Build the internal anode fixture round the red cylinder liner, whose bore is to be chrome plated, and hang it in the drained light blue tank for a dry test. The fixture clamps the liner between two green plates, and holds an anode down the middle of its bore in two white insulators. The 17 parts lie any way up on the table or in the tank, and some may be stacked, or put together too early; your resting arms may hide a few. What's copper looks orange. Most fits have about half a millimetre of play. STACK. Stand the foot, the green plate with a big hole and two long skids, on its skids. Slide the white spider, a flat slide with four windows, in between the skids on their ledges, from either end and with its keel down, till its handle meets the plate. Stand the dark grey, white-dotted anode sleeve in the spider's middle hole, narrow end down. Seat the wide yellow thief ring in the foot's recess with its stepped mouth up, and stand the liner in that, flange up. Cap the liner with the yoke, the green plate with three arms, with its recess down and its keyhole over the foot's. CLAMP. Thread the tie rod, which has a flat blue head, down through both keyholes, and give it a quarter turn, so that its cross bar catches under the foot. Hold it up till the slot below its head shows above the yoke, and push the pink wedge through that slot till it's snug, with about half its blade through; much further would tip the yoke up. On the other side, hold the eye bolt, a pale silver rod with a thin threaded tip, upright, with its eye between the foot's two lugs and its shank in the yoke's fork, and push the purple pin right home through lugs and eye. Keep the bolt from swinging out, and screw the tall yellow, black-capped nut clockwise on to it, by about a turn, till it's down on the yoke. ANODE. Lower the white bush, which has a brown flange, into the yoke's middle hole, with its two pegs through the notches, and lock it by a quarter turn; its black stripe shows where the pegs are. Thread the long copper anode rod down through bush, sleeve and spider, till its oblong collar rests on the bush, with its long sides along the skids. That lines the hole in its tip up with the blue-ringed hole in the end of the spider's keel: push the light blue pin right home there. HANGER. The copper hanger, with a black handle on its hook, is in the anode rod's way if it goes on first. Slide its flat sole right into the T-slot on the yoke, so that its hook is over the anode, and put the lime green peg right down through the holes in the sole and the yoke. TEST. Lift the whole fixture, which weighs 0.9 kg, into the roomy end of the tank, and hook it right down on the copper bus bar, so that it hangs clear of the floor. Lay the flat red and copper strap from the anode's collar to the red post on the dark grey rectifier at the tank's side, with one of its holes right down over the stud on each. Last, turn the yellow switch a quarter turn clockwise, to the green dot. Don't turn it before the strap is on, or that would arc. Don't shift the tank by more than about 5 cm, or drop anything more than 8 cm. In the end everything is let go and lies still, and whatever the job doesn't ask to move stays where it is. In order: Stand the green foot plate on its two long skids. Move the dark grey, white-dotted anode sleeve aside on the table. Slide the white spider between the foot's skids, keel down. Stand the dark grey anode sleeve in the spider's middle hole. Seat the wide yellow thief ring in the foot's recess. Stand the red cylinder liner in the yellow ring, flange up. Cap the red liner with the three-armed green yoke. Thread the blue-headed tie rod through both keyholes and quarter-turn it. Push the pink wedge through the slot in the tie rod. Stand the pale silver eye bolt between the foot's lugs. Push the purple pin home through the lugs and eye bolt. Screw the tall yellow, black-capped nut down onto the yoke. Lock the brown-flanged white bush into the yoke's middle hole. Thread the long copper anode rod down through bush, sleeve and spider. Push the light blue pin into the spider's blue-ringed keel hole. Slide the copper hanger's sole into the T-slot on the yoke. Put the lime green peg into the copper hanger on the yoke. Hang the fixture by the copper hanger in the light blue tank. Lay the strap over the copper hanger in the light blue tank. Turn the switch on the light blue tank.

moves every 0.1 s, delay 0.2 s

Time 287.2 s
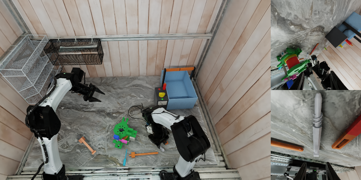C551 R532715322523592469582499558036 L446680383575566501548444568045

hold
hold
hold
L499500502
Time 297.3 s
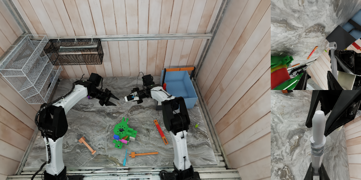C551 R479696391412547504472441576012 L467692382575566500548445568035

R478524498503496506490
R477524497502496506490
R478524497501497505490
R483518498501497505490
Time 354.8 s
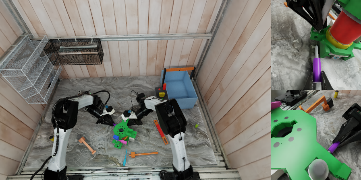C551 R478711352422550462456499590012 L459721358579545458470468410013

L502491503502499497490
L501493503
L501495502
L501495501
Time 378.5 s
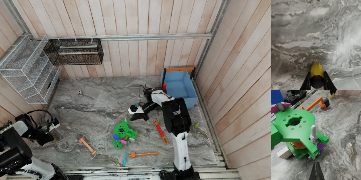C551 R488704358422553465458497591000 L366720334516597520579500438021

R511491500497500498500
R511492499496500498500
R511492498496500498500
R511490499496500498500
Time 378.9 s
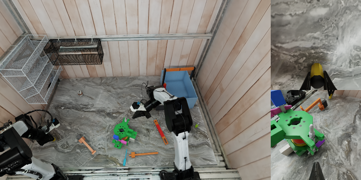C551 R491701360422553466459497591000 L366720334516597520579500438021

R512489499496501498500
R512484500495502497500
R513481499495503496500
R513470501495507495500 L500494499
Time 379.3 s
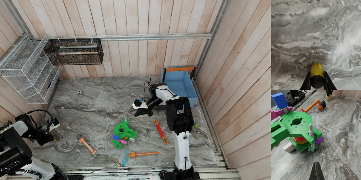C551 R495697362422553467460499592000 L366720334516597520579500438021

R513461501495510494500 L500489499
R512449501495514494500 L500484500
R511437501496517494500 L498480503
R509432498496520494500 L498477505
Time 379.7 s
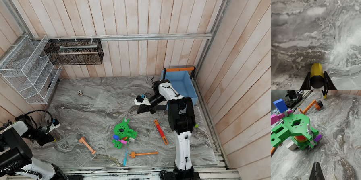C551 R498692364422555470467504594000 L367719333517597518579498438021

R507434496494522495500 L499477504
R505444494492522496500 L505469514501504501490
R504452496491522498500 L511461524501507501490
R502464499490520499500 L524457541501512501490
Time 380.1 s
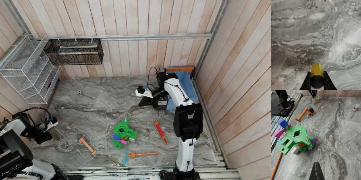C551 R501673365420558484484506599000 L367713334516597519579499438021

R500471502491519501500 L534461548500514500490
R498478504491517502500 L546470548498515499490
R497482504491515503500 L551478545496514499490
R495488503491513504500 L556480539496513499490
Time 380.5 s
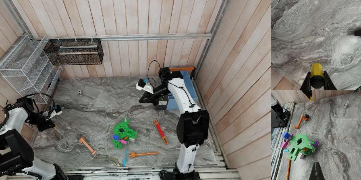C551 R501664365419558492503518598000 L375699349517596521567505426021

R494493503490512505500 L557480537498513500490
R492496502490510506500 L560481531498513501490
R490495503491509507500 L563482527498512501490
R488496503491508509500 L565484521498512501490
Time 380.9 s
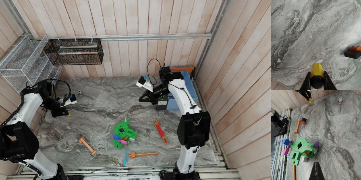C551 R501665367419558496516530594000 L395690364522596517551504414021

R486498503490508509500 L566485517499512502490
R485502502489507510500 L567486510499511502490
R485504503489507510500 L568487507499511502490
R483507502488506510500 L568489501500511502490
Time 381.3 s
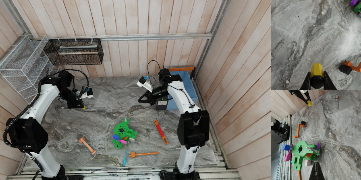C551 R500669368417555496525543587000 L419683371526596513533504406021

R482509502487505510500 L567490497500511502490
R481512501486505510500 L566492490500511503490
R481516500484505511500 L566491487500510503490
R482520499482505510500 L565494480500510503490
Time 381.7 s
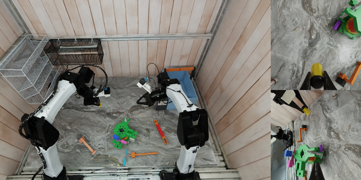C551 R498673369414550496529557577000 L445677370529595509516504401021

R481521498481504511500 L564496476500510502490
R482520497481504511500 L556501472500509503490
R482519495481504511500 L551504473500508503490
R484515494483503510500 L534513479500505504490
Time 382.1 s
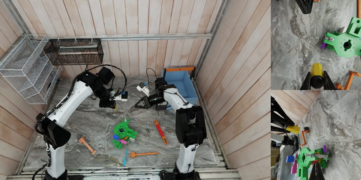C551 R494682368411544492531573561000 L469673361531595504499504400021

R485511495486502509500 L521520486500503504490
R486508495489501508500 L507525495500500504490
R487507495491500508500 L500524504501498503490
R488506494493500507500 L500511510504497501490
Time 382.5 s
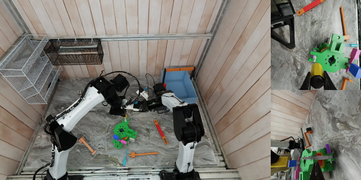C551 R492690366408538489530585543000 L481677350528596496489499401021

R488506494494499507500 L502500512506498499490
R489505494495499506500 L502495512507498498490
R489505494496499506500 L501495510507498499490
R490505494496498506500 L501495510506498499490
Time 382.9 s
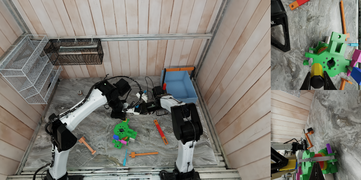C551 R490694365407535488529590533000 L480682349525597493489496401021

R490505494496498506500 L500495509506498499490
R490505494497498506500 L500494507505499499490
R490506493498498505500 L500495505504499499490
R489505493499498505500 L500497503
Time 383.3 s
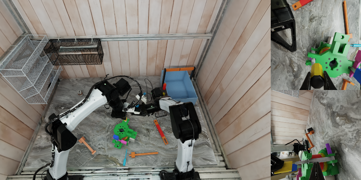C551 R489697364406533487528592527000 L481682350525597496490499400021

R489505494499498505500
R490505494500498505500
R490505495500498505500
R490505495501498505500
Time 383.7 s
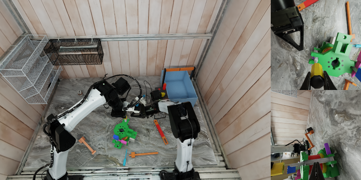C551 R488701363406532486528593523000 L481681352526597500491502400021

R490505495501497505500
R490504495501497505500
R490504495502497504500
R490504494502497504500
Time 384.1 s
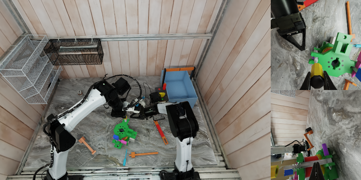C551 R487704363406531486528594520000 L481681352526597500491502400021

R490504494502497504500
R490505494502497504500
R490505494503498504500
R490505493503498504500
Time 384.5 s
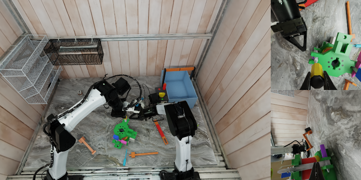C551 R485706362406530485527594519000 L481681352526597500491502400021

R490504494503497504500
R490503495504497504500
R491503495504498504500
R491501493504498504500
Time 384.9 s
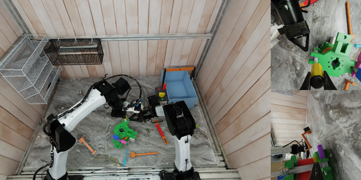C551 R484709361406530485527595518000 L481681352526597500491502400021

R490501492504498504500
R490500491504497503500
R490499490504497503500
R492498492504498503500
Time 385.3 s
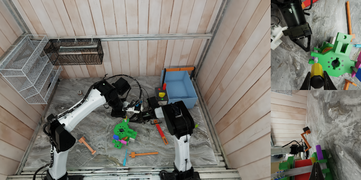C551 R483711360405529485526595518000 L481681352526597500491502400021

R494498494504498503500
R495496496504498503500
R495495498505498503500
R495495497504498502500
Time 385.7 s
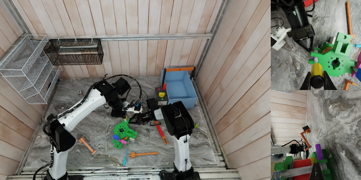C551 R482712358405529484526595518000 L481681352526597500491502400021

R495495497504498502500
R496495497504498502500
R497496498503499502500
R499496499
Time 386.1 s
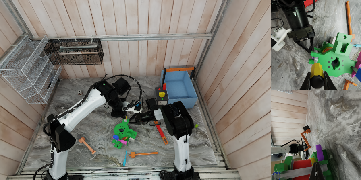C551 R481712358405528484525595520000 L481681352526597500491502400021

R499495500
R499495500
R499495500
R500496500
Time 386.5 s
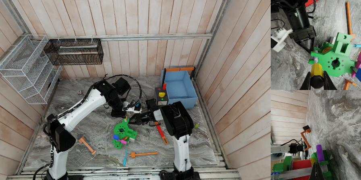C551 R481712358405528484524595521000 L481681352526597500491502400021

R500496500
R500497500
R500497500
R500498500
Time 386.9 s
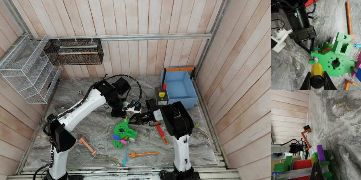C551 R481712358405527484524595521000 L481681352526597500491502400021

hold
hold
hold
hold
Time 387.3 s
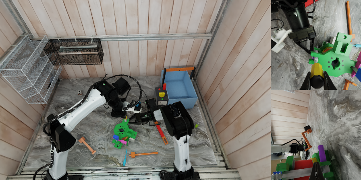C551 R481711358405527484523595522000 L481681352526597500491502400021

R499500497 L500501501
R498500495 L500502502
R497499493 L499503502498500500490
R497499497 L500503502
L500503502
L500503502
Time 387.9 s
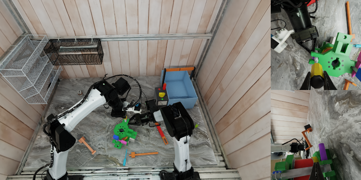C551 R480711356405527484523595521000 L481681352526597499491502400021

L501503502
L501503502
L501502502
R500502499 L501501502
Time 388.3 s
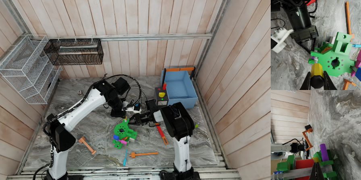C551 R480710356405526484523595522000 L480681351526597498492500400021

R500502499 L501499502
R500502499 L501498501
hold
hold
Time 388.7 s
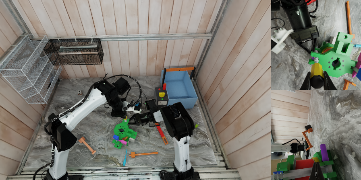C551 R480710356405526484523595522000 L480682352526597498492500400021

hold
hold
L500503500
L500505499501500500490
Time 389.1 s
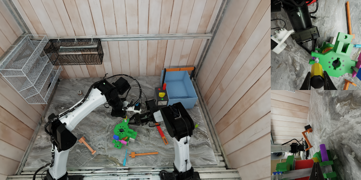C551 R480710356405527485523595522000 L481682352526597498492500400021

L500504499
L500503499
L501499500
L501499500
L501500500
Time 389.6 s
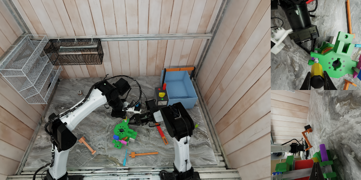C551 R480710356405527485523595522000 L480683352525597497492499400021

hold
L500497500
L500497499
L500497499
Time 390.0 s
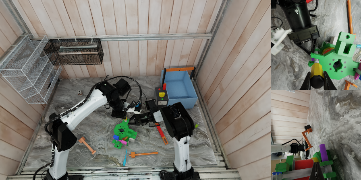C551 R480710356405527485523595522000 L481685352525597497492499400021

L500496499
L500495499
L500495499
L500496499
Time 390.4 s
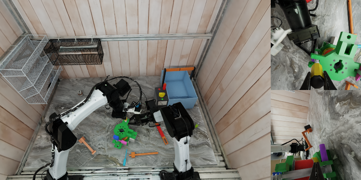C551 R480710356405527484523595522000 L481686352525597497492499400021

L500494499
L499495499
L499496498
L499498498
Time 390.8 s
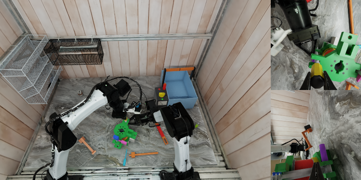C551 R480711356405527484523595522000 L481686352525597497492499400021

L500497499
L500497499
L500497499503500498490
L500498499503500498490
